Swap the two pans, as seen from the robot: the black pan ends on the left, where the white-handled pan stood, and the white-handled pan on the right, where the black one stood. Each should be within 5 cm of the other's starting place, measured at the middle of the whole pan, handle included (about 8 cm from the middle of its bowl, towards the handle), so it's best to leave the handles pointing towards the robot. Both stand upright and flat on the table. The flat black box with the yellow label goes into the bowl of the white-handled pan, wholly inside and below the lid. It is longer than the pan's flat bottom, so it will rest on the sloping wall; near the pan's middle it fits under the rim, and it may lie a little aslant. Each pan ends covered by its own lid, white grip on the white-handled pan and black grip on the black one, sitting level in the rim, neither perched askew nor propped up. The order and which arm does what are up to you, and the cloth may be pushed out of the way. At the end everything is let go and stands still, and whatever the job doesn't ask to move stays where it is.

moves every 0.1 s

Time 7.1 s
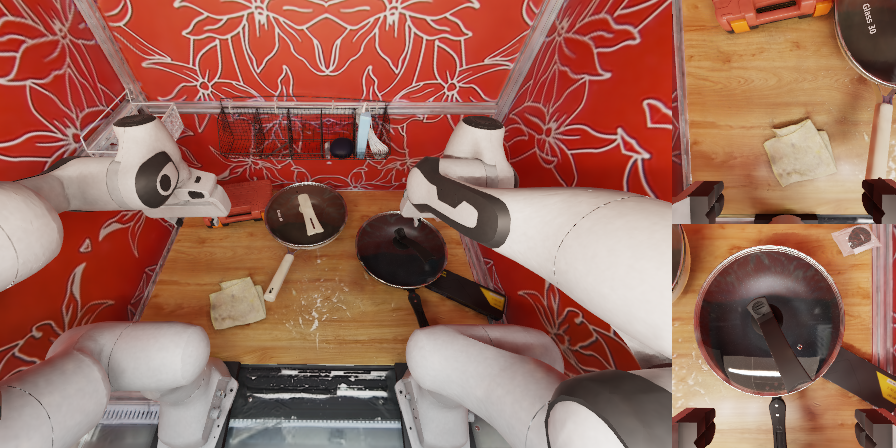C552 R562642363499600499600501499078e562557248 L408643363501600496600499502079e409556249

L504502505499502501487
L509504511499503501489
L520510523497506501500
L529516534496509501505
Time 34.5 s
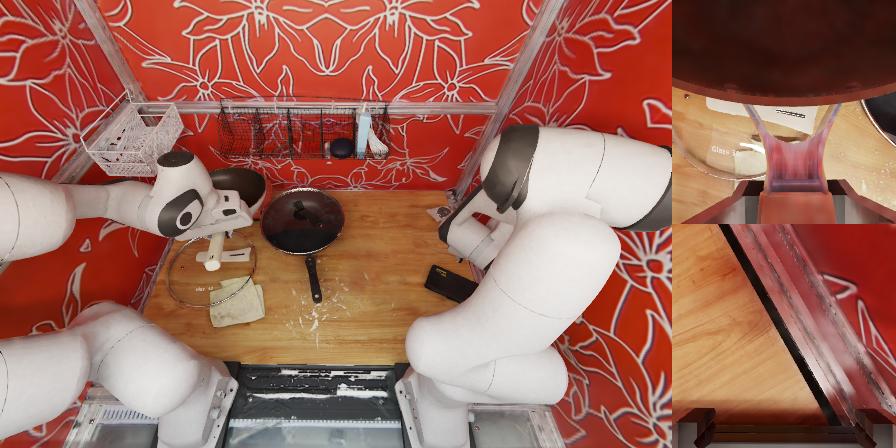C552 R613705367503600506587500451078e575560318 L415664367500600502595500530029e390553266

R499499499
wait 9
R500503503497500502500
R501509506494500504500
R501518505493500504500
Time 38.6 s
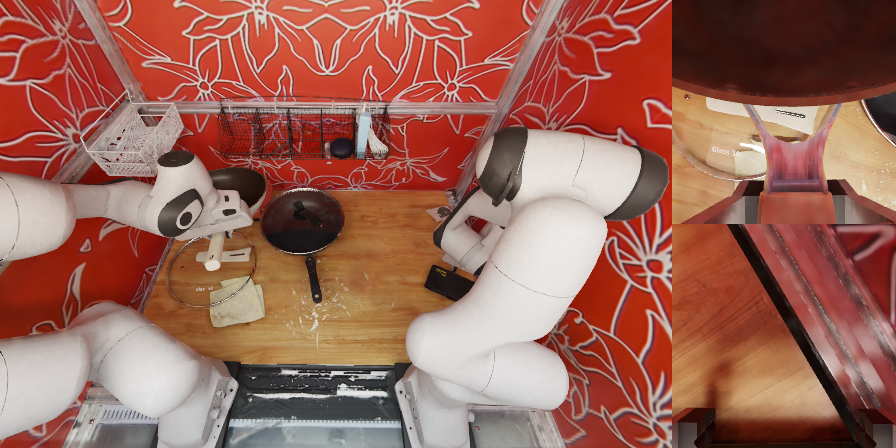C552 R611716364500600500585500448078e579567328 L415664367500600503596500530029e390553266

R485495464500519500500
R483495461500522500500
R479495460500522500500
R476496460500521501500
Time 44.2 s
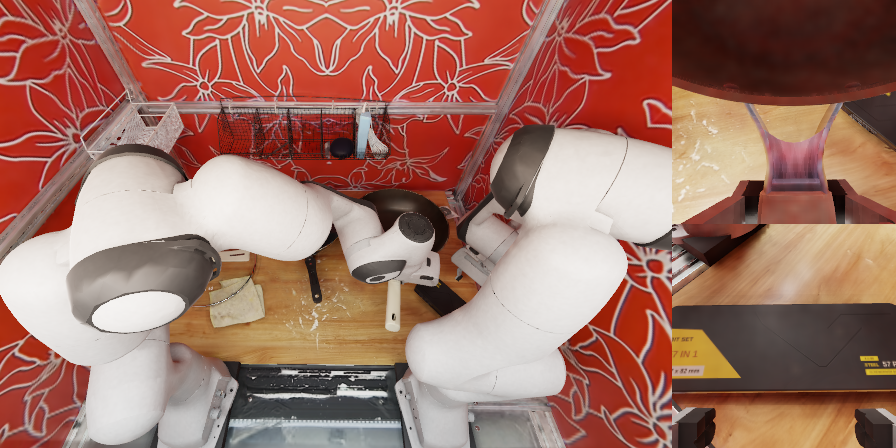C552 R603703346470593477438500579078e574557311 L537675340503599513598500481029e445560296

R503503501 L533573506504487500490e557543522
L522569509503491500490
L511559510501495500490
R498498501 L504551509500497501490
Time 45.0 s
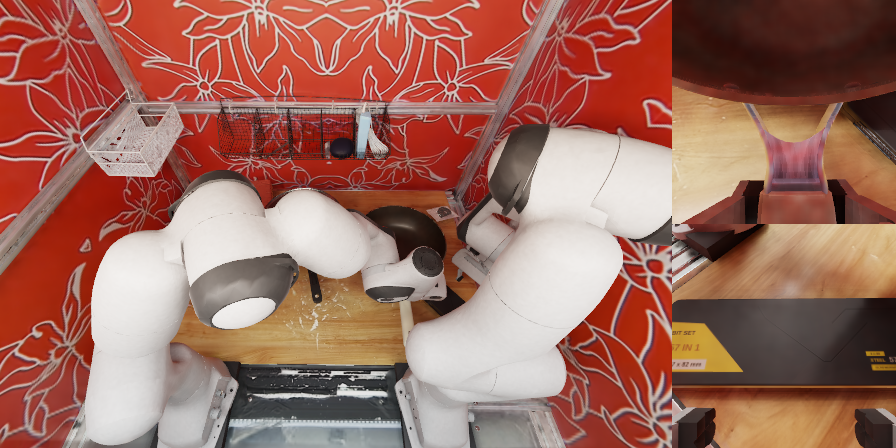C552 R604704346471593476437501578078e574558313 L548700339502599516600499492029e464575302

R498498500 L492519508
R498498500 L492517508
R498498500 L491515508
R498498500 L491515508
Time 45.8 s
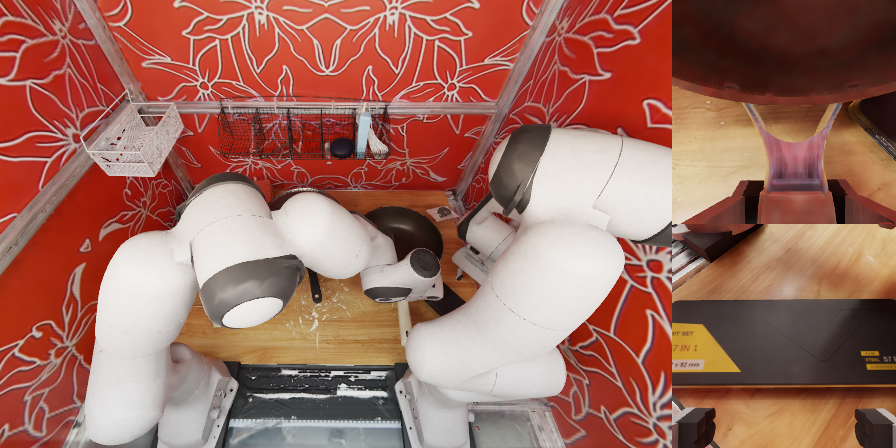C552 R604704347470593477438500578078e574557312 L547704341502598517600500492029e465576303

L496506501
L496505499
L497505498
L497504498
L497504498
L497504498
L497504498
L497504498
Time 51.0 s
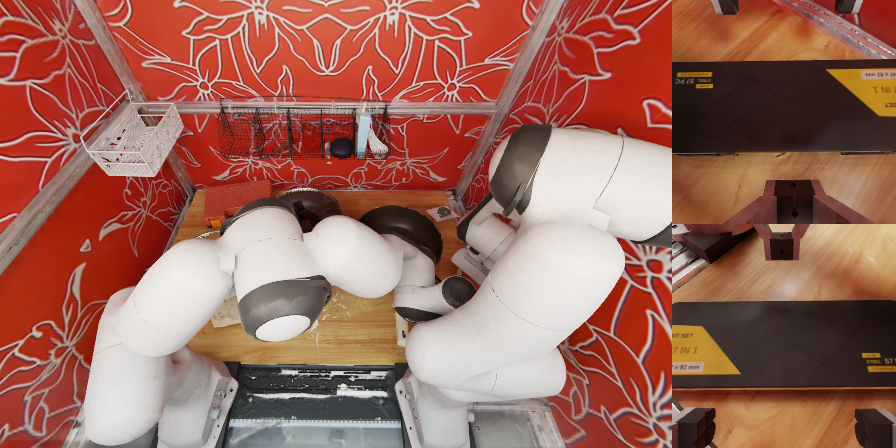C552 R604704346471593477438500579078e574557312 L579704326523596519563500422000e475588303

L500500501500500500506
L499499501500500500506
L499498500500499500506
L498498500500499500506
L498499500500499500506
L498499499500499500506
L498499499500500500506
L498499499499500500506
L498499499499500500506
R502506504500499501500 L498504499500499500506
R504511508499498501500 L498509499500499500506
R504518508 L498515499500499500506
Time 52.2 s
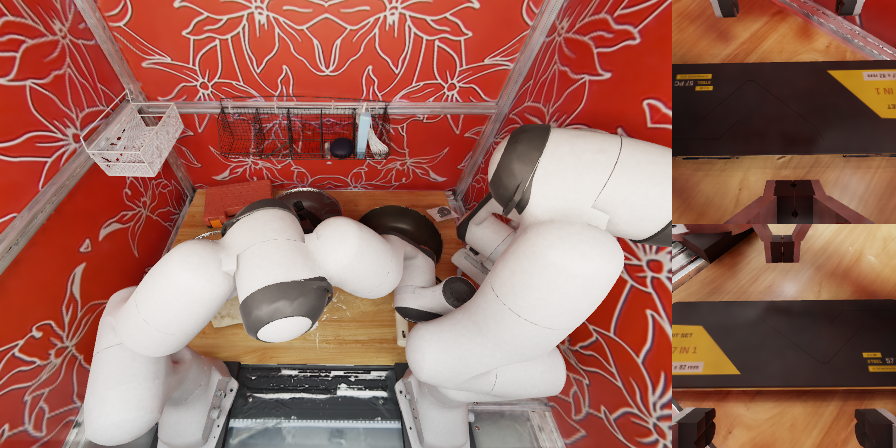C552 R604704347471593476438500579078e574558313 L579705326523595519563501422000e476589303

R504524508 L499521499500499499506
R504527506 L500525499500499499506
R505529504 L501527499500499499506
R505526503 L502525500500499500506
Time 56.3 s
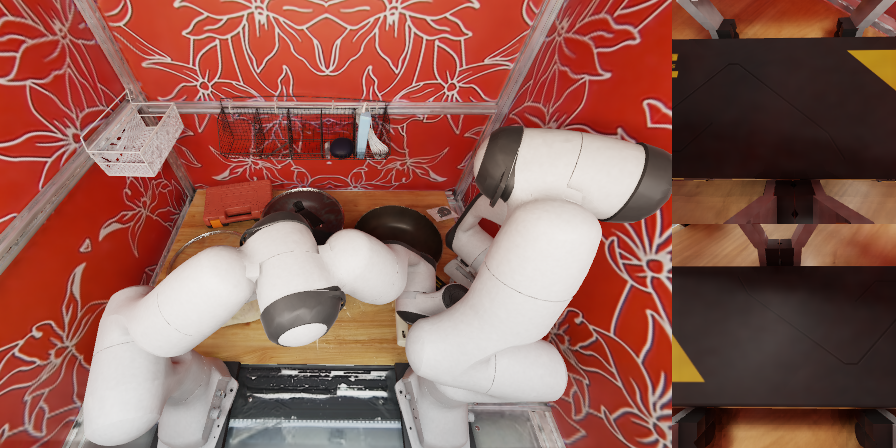C552 R602716345472593478437500578078e576564324 L582714327522596520564501423000e480597303

R485460467498499503500 L521448505499501499506
R483452465497500503500 L519439503500501499506
R481447464497501504500 L515435503500501499506
R477446465497501505500 L511434504500502499506
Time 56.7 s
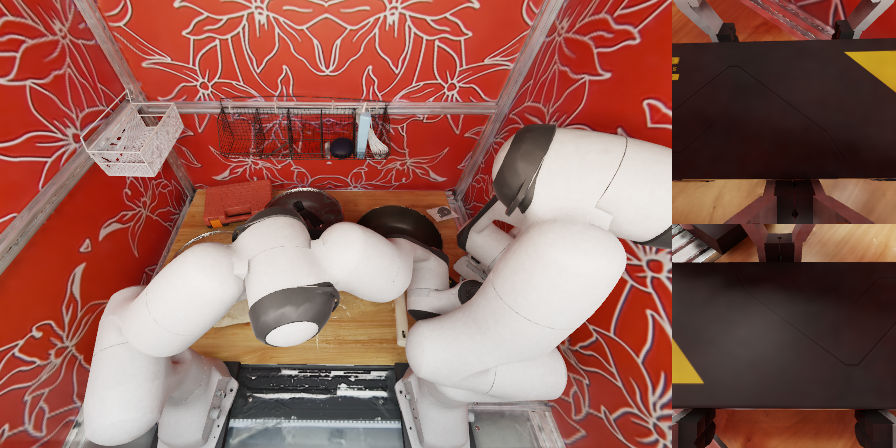C552 R606704341474594478436501577078e575557310 L586702324522595519564501423000e477592302

R473446466497501505500 L508435505500502499506
R469448468497502505500 L503436507500502498506
R465449470496502506500 L499437508500503498506
R457450477496503506500 L491438516501503497506
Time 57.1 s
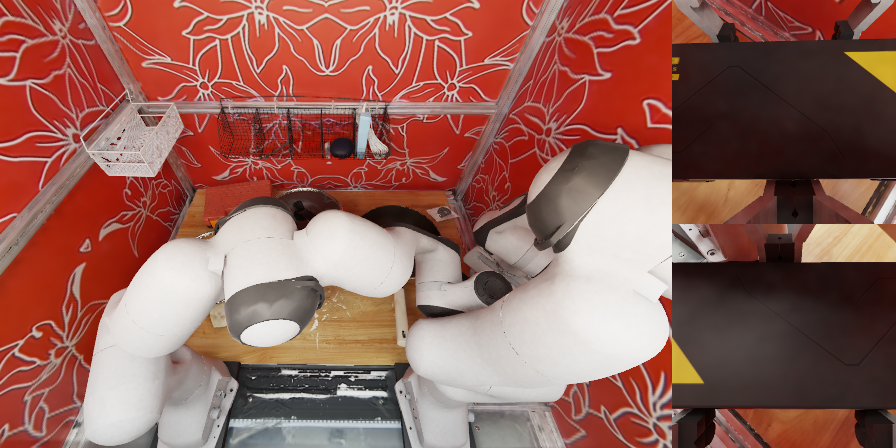C552 R607691339474594478436500577078e574551291 L587688322523595520564501423000e473585300

R451451485495503506500 L485438523501503497506
R441461501495502505500 L475448540501503496506
R434471514494502504500 L468458552501503495506
R429485525493501504500 L465471563501503494506
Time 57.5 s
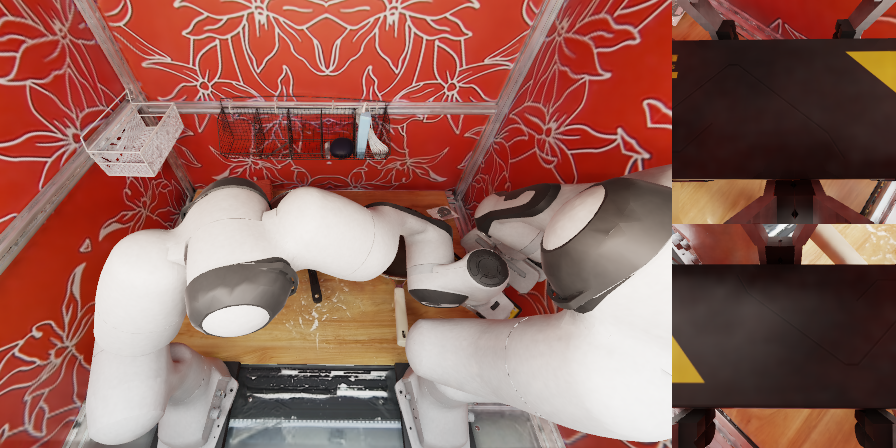C552 R599676346473594482438497578078e570550276 L579675329523595522563503423000e464575301

R428495531492501505500 L464481569501502493506
R430504533490501505500 L466488571501502493506
R432511534489501505500 L470492571502502492506
R435517535489500504500 L473493571502502492506
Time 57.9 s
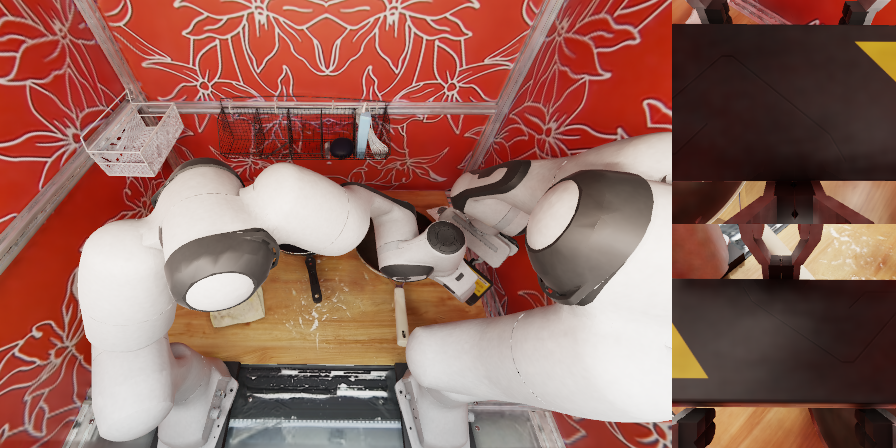C552 R586673363471594484437494578078e569550283 L566676346524594523563503423000e458571306

R437520536489500503500 L475492572503502491506
R438523537490500502500 L476490572503501491506
R438524538490500502500 L477489572503501491506
R441525535490500502500 L480489569504501491506
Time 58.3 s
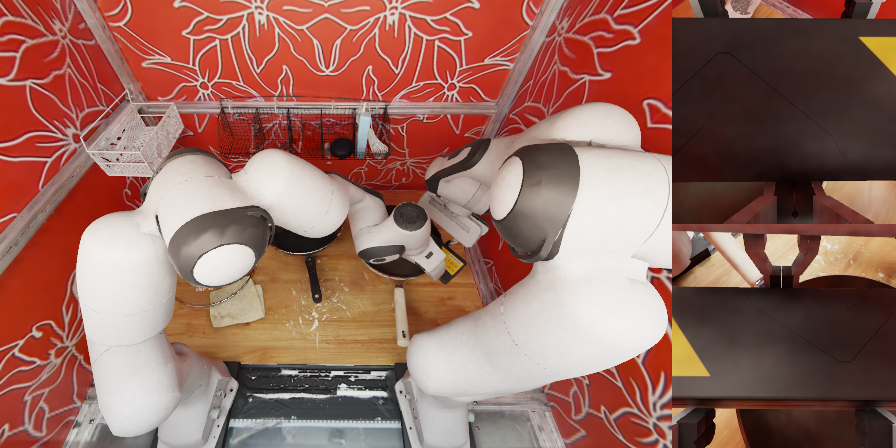C552 R574676380471594483437494577078e566552299 L554680364526594524564502423000e454571313

R444525533491500502500 L483490567504501491506
R449526527491500501500 L489491561504501491506
R454526523491500501500 L494492556504501492506
R459528516491500501500 L499495550504501492506
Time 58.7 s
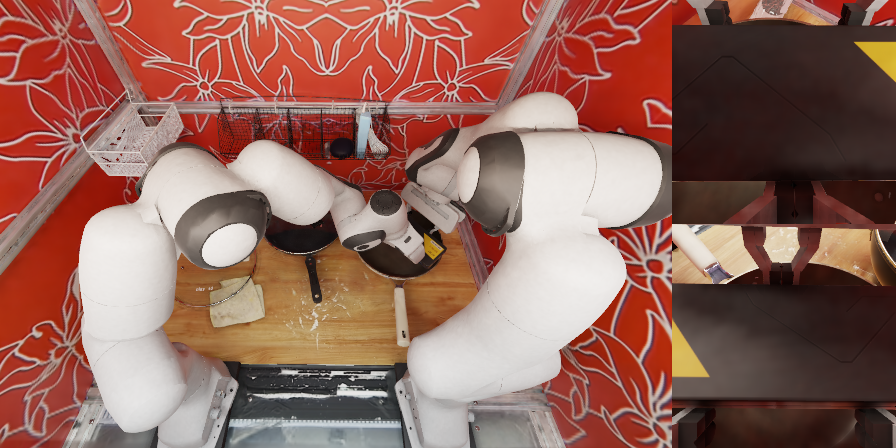C552 R565680394470594482436495577078e562556313 L545683377527593526564502423000e451572318

R462529512491501501500 L503498545503502492506
R469535503492500501500 L510505537503502493506
R474539496493500501500 L515511530502501494506
R478543491494499500500 L519516525502501495506
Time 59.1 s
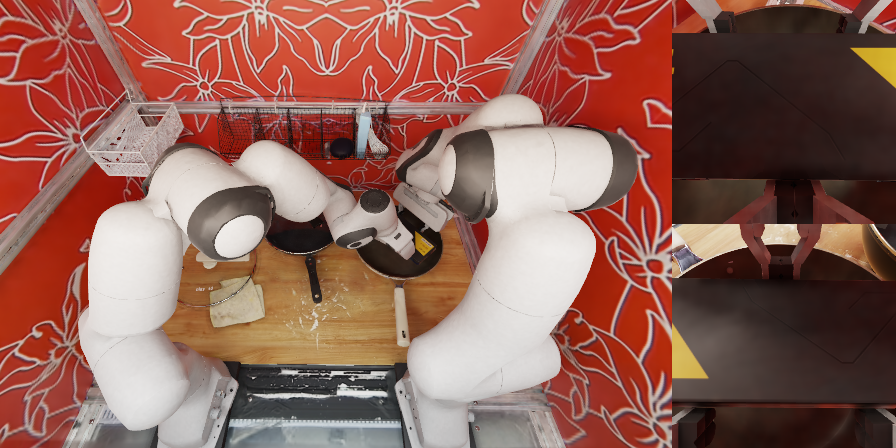C552 R561687400470593480437496577078e560560321 L541688383528593526565501424000e451574322

R480544489495498500500 L522519523502501495506
R482540490495497501500 L521519521502500496506
R483537491495497501500 L520519519502500496506
R486530493496497502500 L517515517502500496506
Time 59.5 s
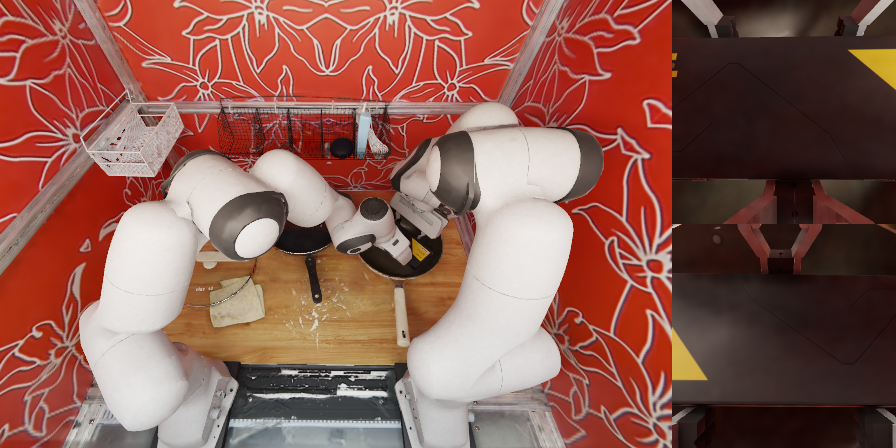C552 R561699400472594478436499577078e559566329 L541699383527593524565501424000e455580325

R489524495497498502500 L514513514502499496506
R492520496497498502500 L510514510503499496506
R496516497497498501500 L506516506503499496506
R500511501 L502511502502499497506
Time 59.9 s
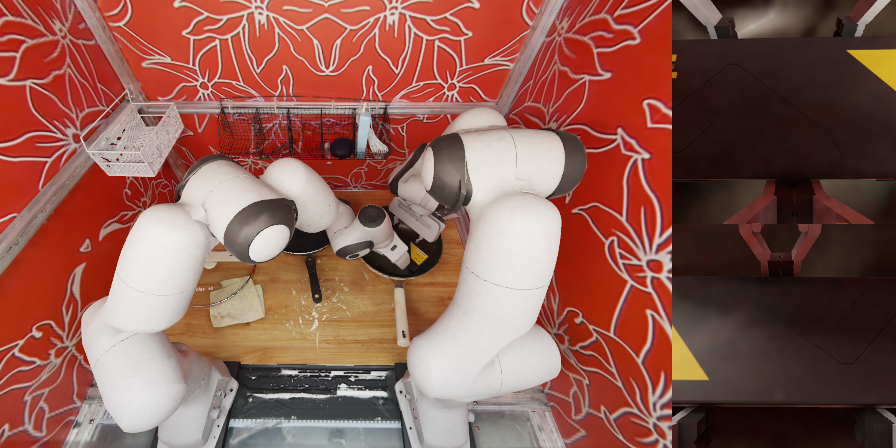C552 R561704400472593477435500576078e559569333 L541704383528593524565500424000e458584326

R504507504 L498506498502499497506
R504503505 L497501499501500498506
R503501504 L497500498500500499506
R502501503 L497500498500500500506
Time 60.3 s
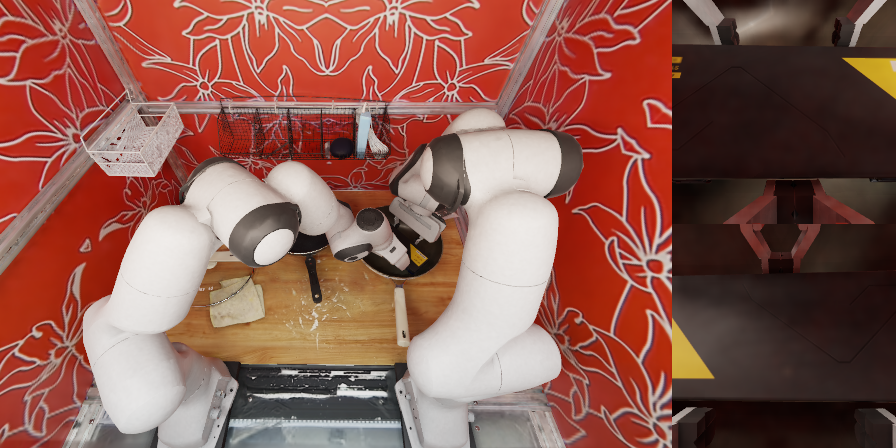C552 R561705401472593476435500576078e559570334 L541706383530592526565500424000e459585326

R501502503 L497500498500500500506
R501502502 L497500498500500500506
R501502502 L497500498500500500506
R502502502 L497500498500500500506
R502502501 L497500498500500500506
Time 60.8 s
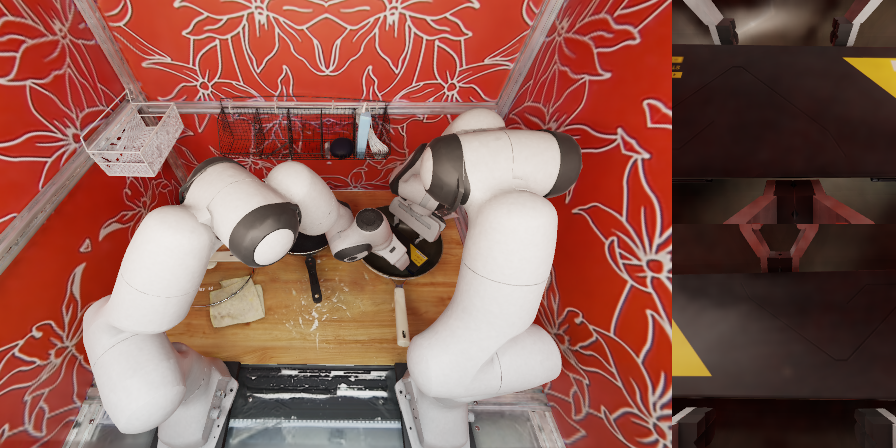C552 R561705401471592475435500576078e559571335 L541706383530592526565500424000e459585326

R502501500 L497500498500500500506
L498499498500500500506
L499499499500500500506
L499498499500500500506
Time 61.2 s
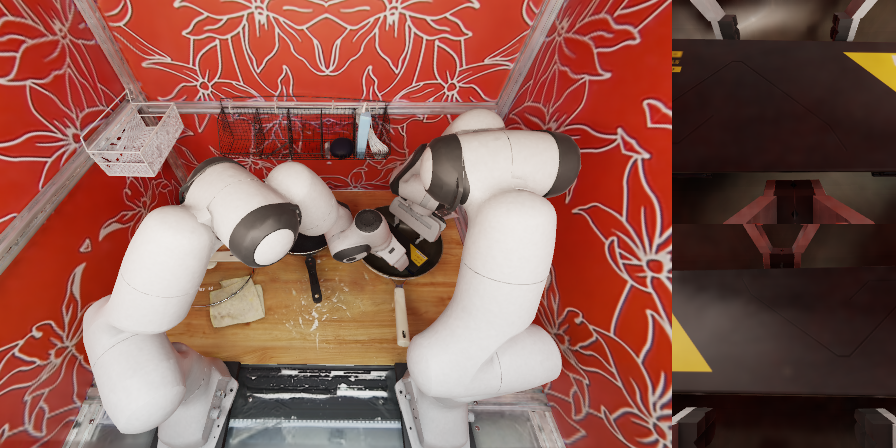C552 R562706402471592475434500575078e559571335 L541706383530592526565500424000e459585326

L499498500500500500506
L499498500500500500506
L499498500500500500506
L499498500500500500506
L499499500500500500506
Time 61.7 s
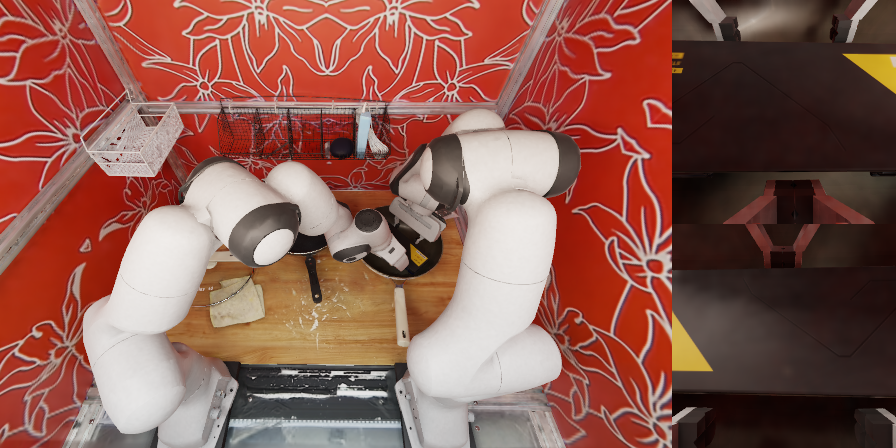C552 R562706402472592475434500575078e559571335 L541706383530592526565500424000e459584325

L499499500500500500506
L500500500500500500506
L500500500500500500506
L500501500500500500506
R501492501 L499494499500500500506
R501485501 L499487499500500500506
R503469503 L497471497500500500506
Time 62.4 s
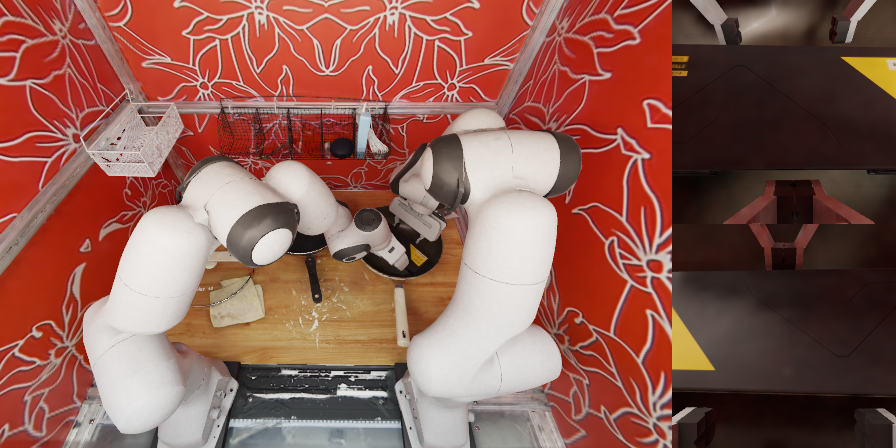C552 R562704402472592474434501575078e560570334 L540704383531592526565500424000e458583325

R505455504 L495458495499500501506
R513441497501507500500 L479451491498493502506
R520433489502512499500 L463449488496486504506
R530435474502520498500 L445459484494477505506
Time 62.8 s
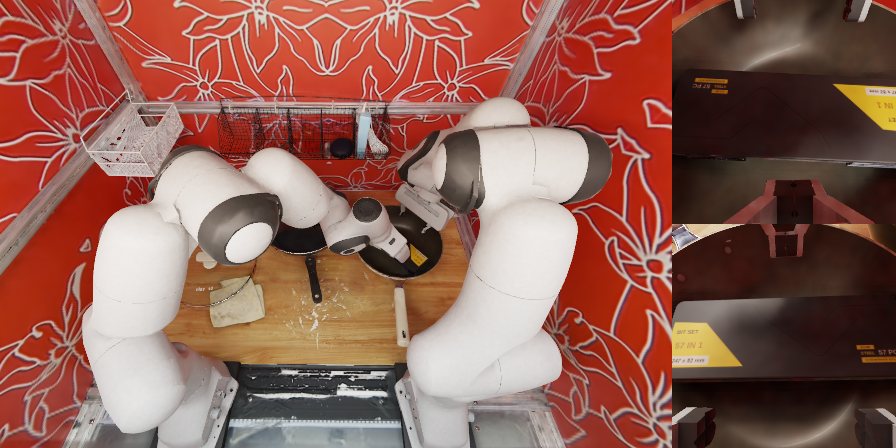C552 R565692404471593476437500577078e561565328 L538693382529591528569500428000e453576321

R536441459502526498500 L432468482493470505506
R538448448502530498500 L426478480492466505506
R538452442502532498500 L425483477492465505506
R536454442502533497500 L426486476491464504540
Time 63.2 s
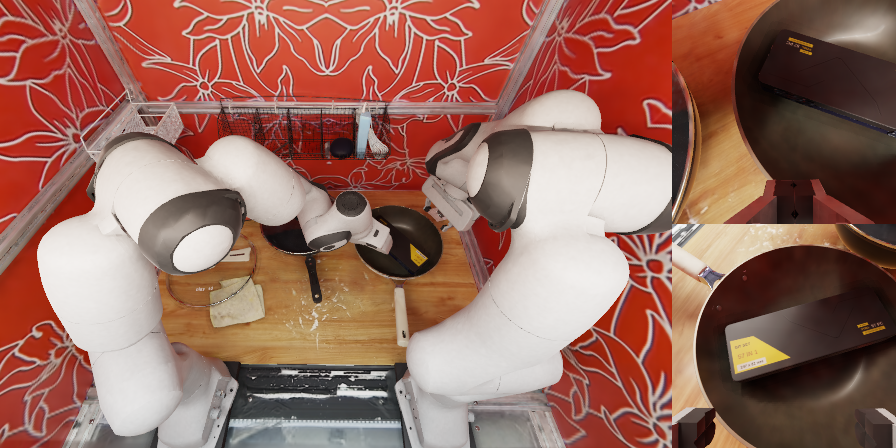C552 R580674393468594486463502593078e566555308 L515685379514594529590500456007e443563311

R535454443502533497500 L427487477491463503540
R533455445503533496500 L428488479491463502540
R532456447503532497500 L428489481492463501531
R527461452503529497500 L428492483493464500520
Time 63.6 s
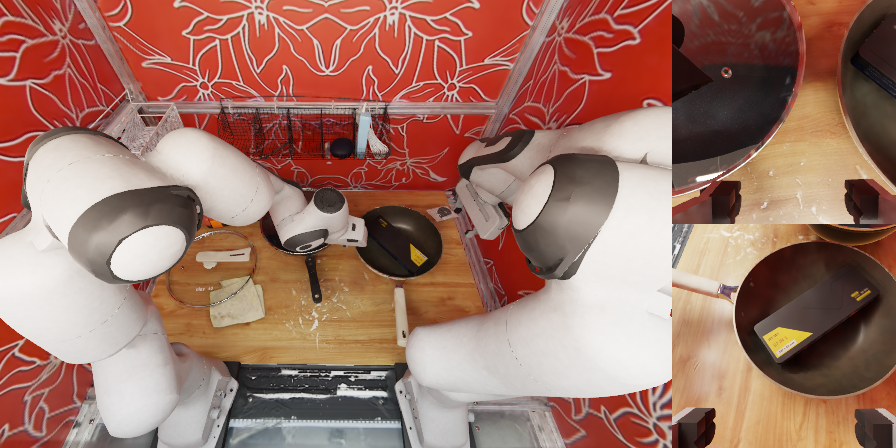C552 R593661379470595497495502600078e569550286 L494682375502597526600500493063e433557304

R522465457503526498500 L429493484494464500507
R513474465502520499500 L429496486496464500500
R507481473501515500500 L429497489497464500500
R500491481501510500500 L428498492498464500500
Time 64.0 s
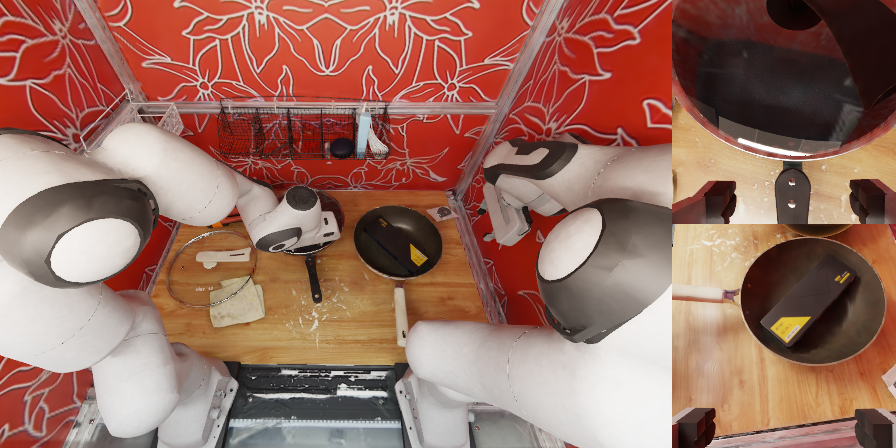C552 R600652370473596504515500599078e568551271 L472682372494598521595500530065e422553299

R496498488500506501500 L427499495498465500500
R494502492500503501500 L426500497499465500500
R494504494 L427500498500465500500
R494504495 L427501499500465501500
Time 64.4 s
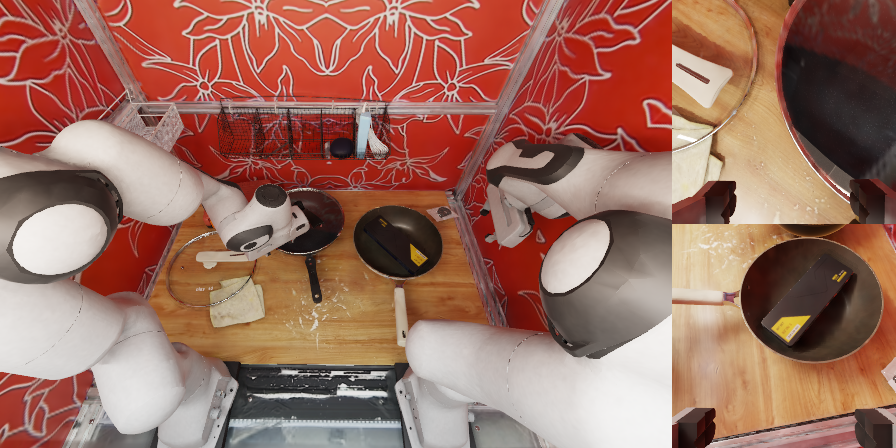C552 R600651369473596505518500598078e567551268 L450684372487598516578500562065e414551297

R495503496 L428502500501465501500
R495502496 L428503501501465502500
R496501498 L428504502501465502500
R498500499 L428506503500465503500
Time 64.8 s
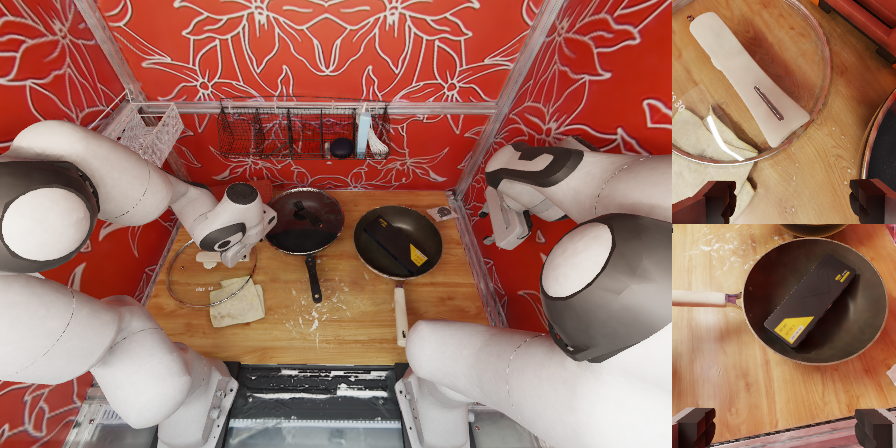C552 R599652367472596504518501598078e567551267 L428686372482598512551499586065e408551295

L428506504500465503500
L429507505500466504500
R500500502 L430509507500467504500
R500501502 L437510507500471505500
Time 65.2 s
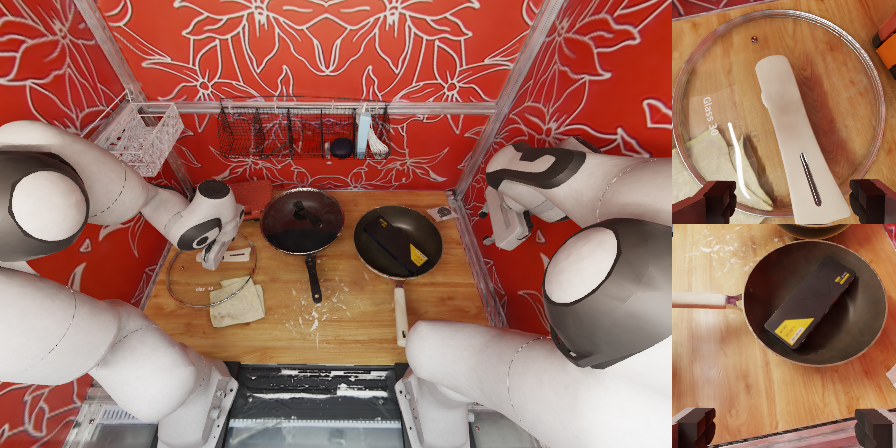C552 R599652367472596505518500598078e567551266 L410687372478597506521499598065e405551295

R500501502 L443511509499475505500
R501501502 L455509511499481506500
L464508513499485505500
L477506513499491505500
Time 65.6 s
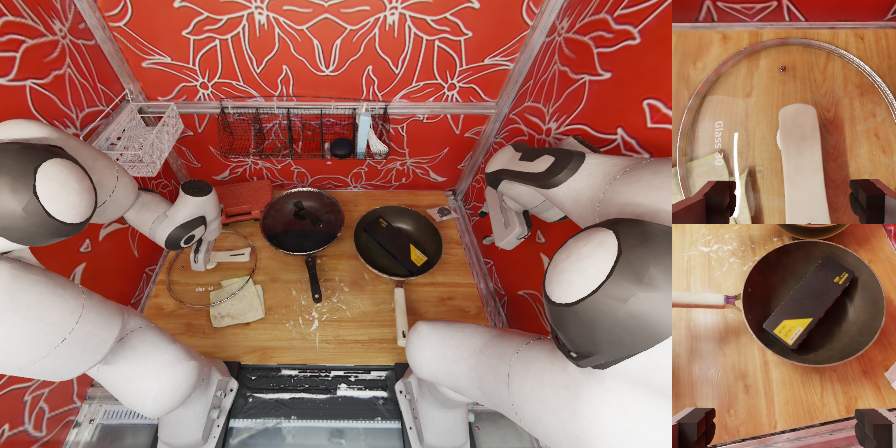C552 R599651368472596505518500598078e567551266 L396689372476597501498499600065e404552298

L486505512498495504500
L491504511498497503500
L493503510498498503500
L494502509498499502500
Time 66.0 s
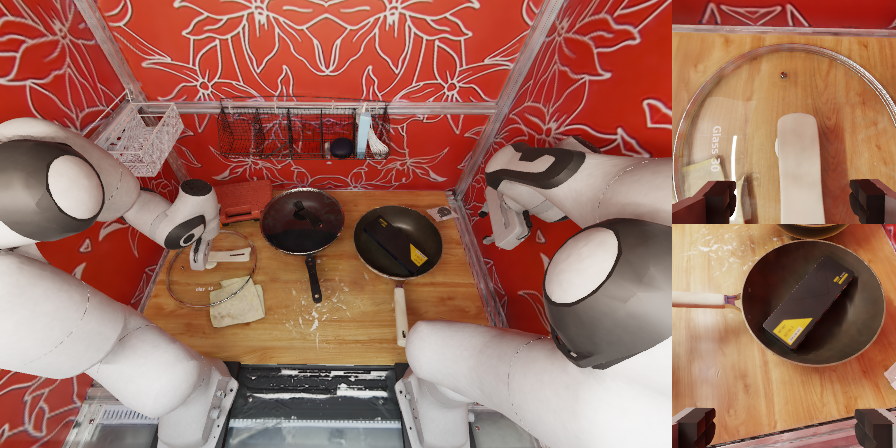C552 R599651368472596506518500598078e567551266 L394690373475597500495499600065e405552300

L495502509
L495502508
L497502506
L499501503
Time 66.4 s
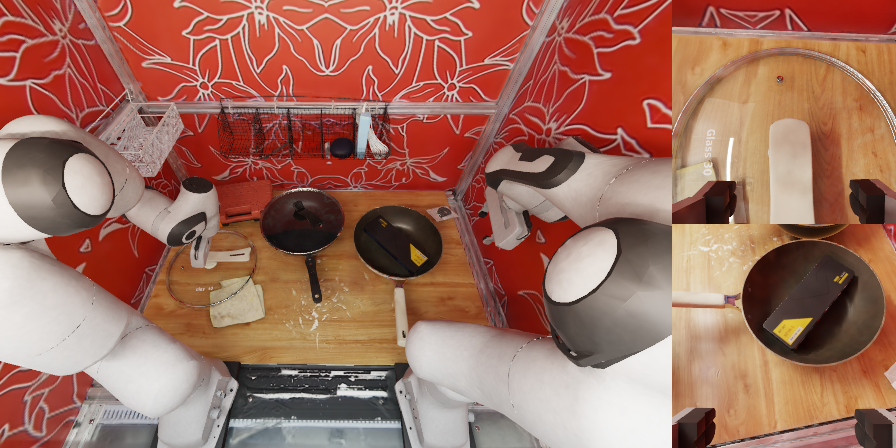C552 R599652368472596505518500598078e567551267 L393690375473596499493499600065e406553302

hold
hold
L500499499
L499498499
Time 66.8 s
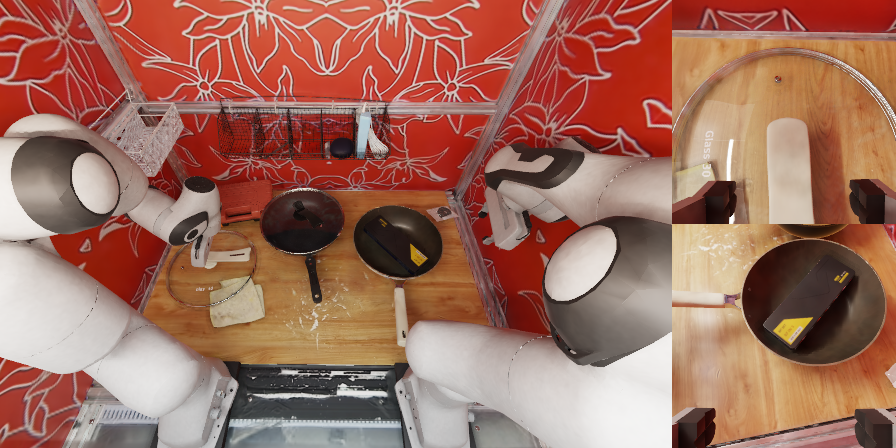C552 R599652368472596505518500598078e567551267 L393691375472596498494501600065e407553303

L499498499
L500498499
L501498499
L502498499
L502498499
L502498499
L501498499
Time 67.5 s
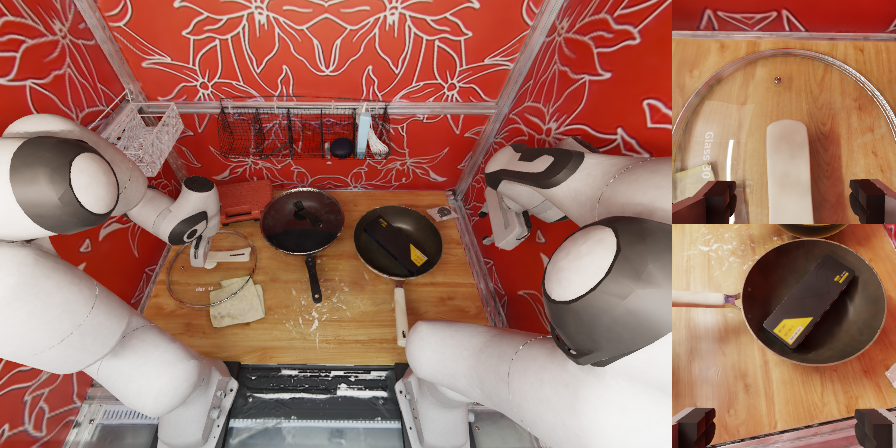C552 R599652368472596505518500598078e567551267 L393690376473596498495501600065e407553303

L501499498
L501500498
L500501497
L500501497
L500501497
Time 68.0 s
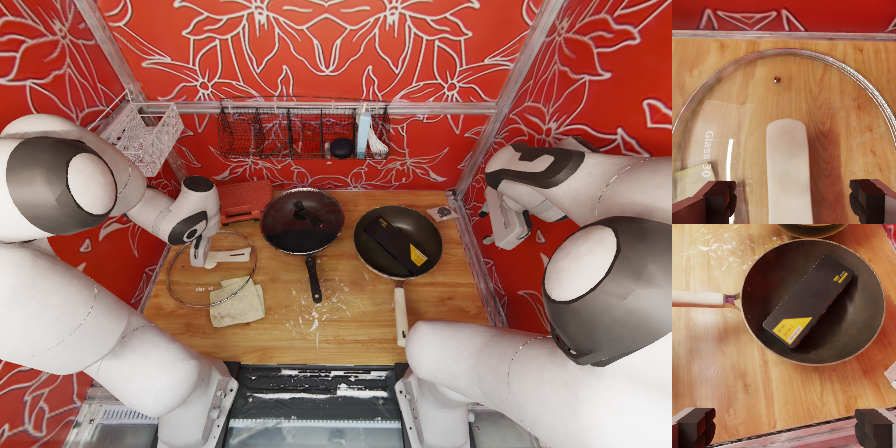C552 R599652368472596505518500598078e567551267 L393690375473596498495501600065e407553303

hold
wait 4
L499506502501500501500
L497513504
L494524504
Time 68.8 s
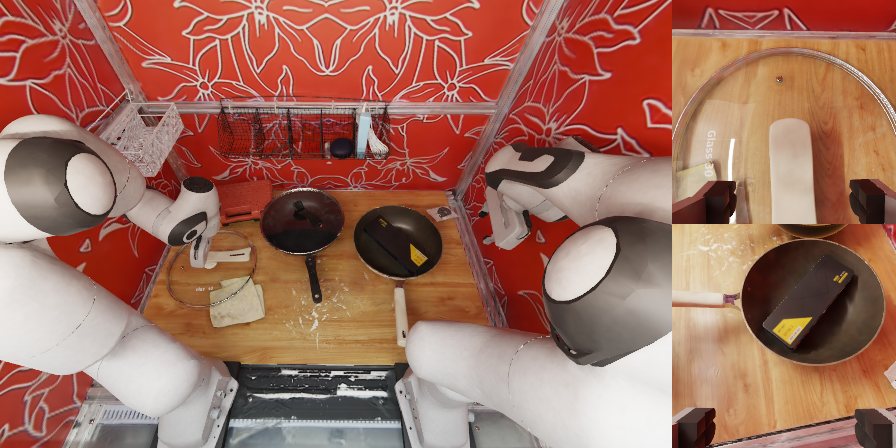C552 R599652368472596505518500598078e567551267 L393691375473596498494501600065e407553303

L491534504
L490539502
L490540501
L491534502
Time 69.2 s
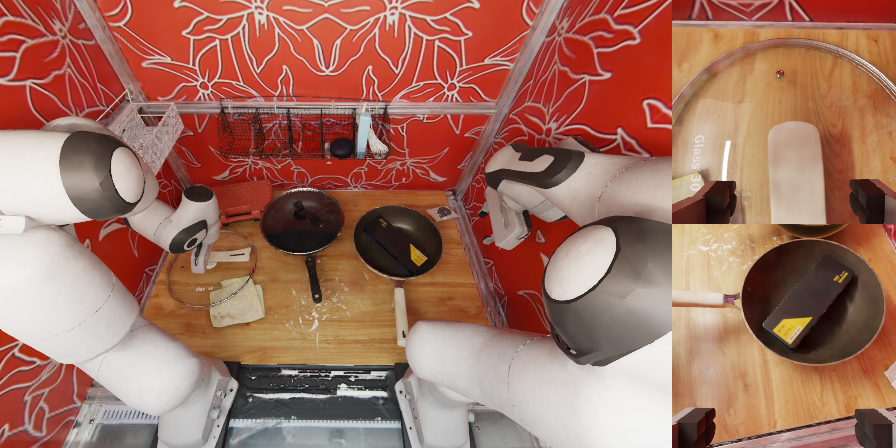C552 R599652368472596505518500598078e567551267 L391698374473596498495501600065e410555311

L493529504
L494522505
L495518506
L496514508
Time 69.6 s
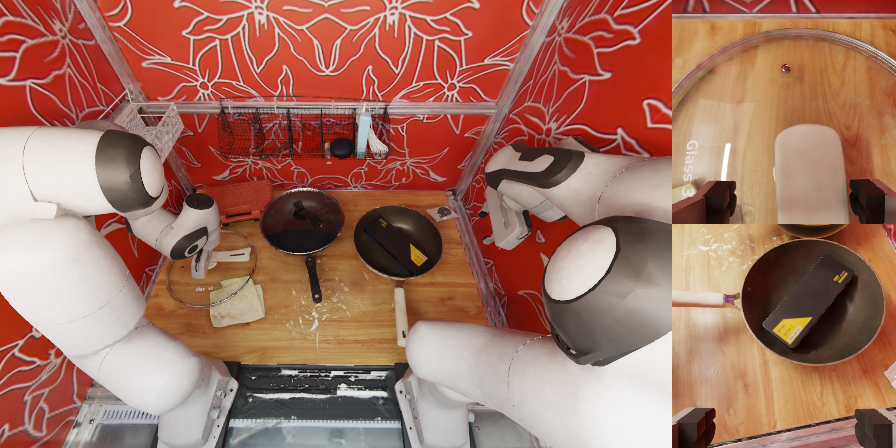C552 R599652368472596505518500598078e567551267 L390703372473596497495501600065e413558317

L497511509
L497508509
L498507510
L498507510
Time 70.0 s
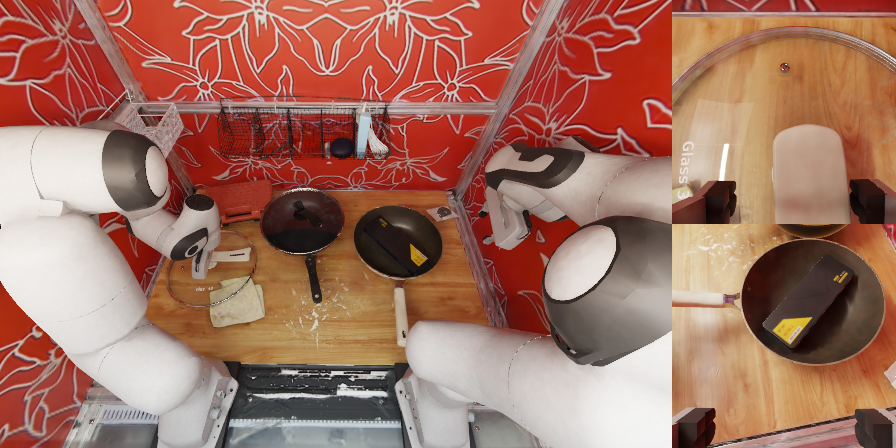C552 R599652368472596505518500598078e567551267 L389704373473596498495501600065e413559318

L498507508
L499506505
L500504503
L501502501
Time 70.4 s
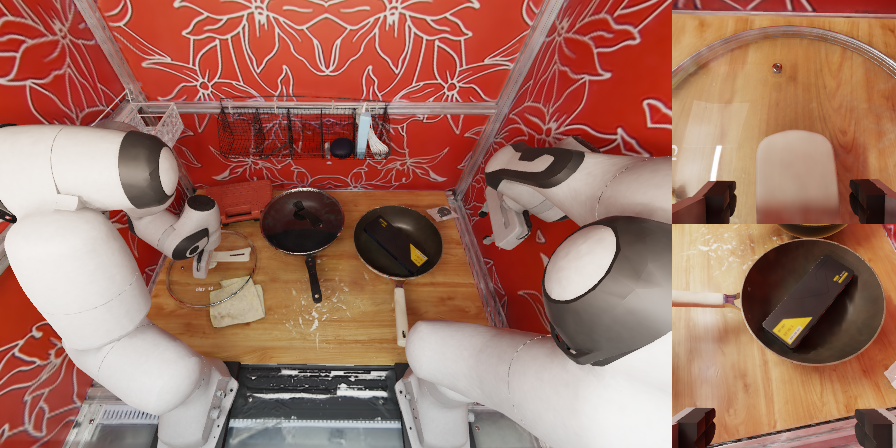C552 R599652368472596505518500598078e567551267 L388706375472596499494500600065e415560321

L502500500
L502498500
L502498500
L502498499
L502498499
L501498499
L501498499
L501498499
L501498499
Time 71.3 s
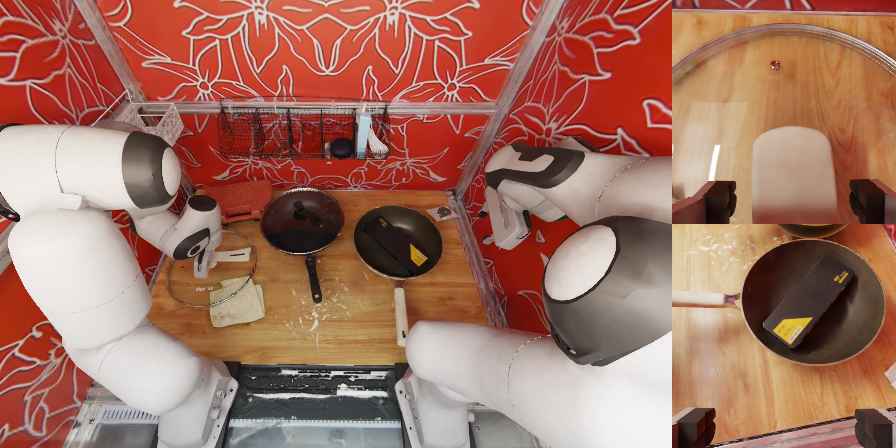C552 R599652368472596505518500598078e567551267 L389706375472596499495500600065e415561322

L500498499500499501460
L500498499500499501460
L500498498500500501460
L499498498499500500462
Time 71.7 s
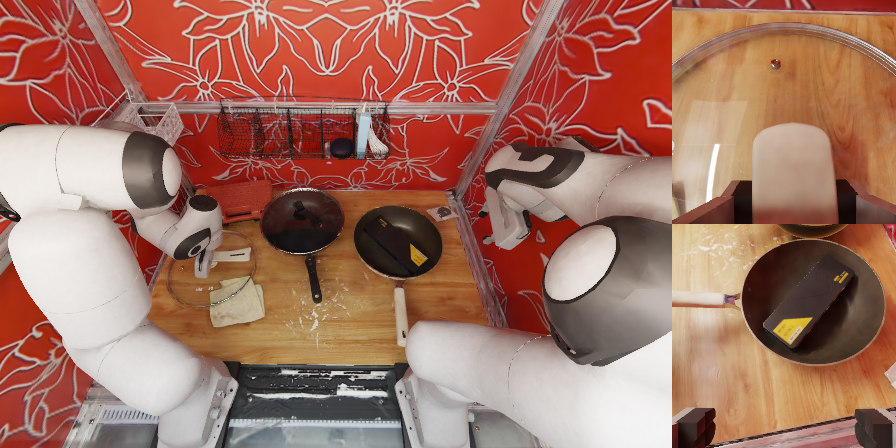C552 R599652368472596505518500598078e567551267 L389706375472596499494500600039e416561321

L498498498499500500462
L498498498500500500462
L498491498
L499484499
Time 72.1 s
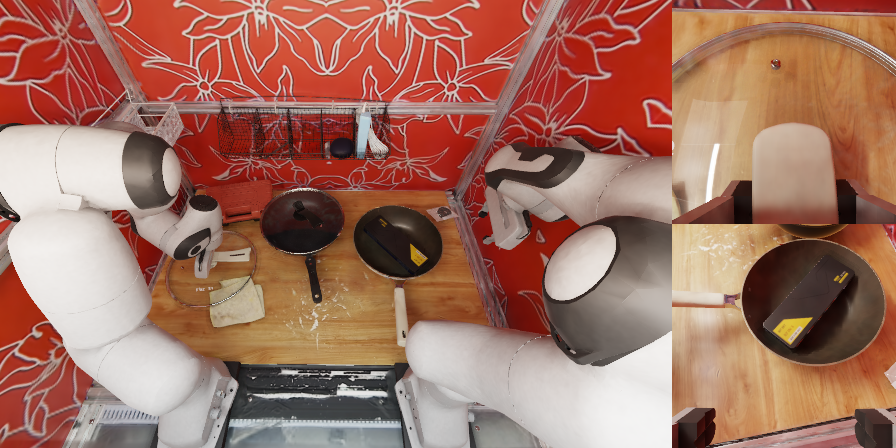C552 R599652368472596505518500598078e567551267 L389706375472596498494500600039e415560320

L500467499
L502452501
L506431503501502499490
L509415503502503498490
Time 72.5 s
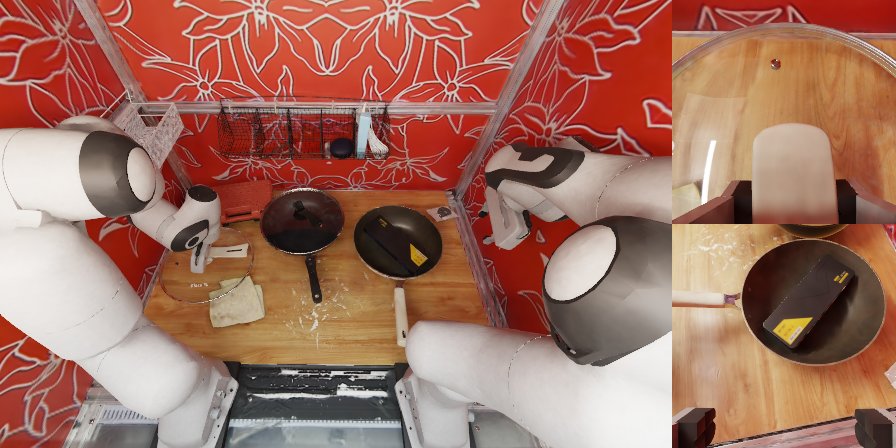C552 R599652368472596505518500598078e567551267 L389696375469595495493503600039e410556310

L518406502503506497490
L526402501504510496490
L542412498504517496490
L555423496503523496490
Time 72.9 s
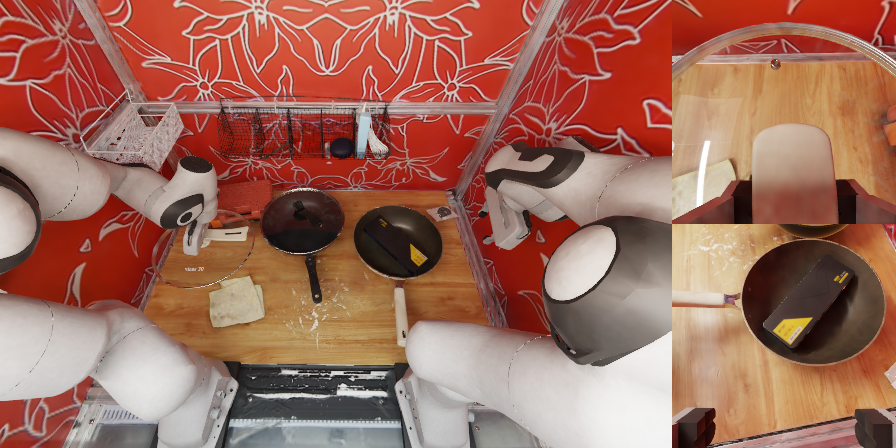C552 R599652368472596505518500598078e567551267 L396672375470595498500502600039e397551285

L566439495503528497490
L572451495502530498490
L576461496501531499490e493504477
L577467497501532500490e499501488
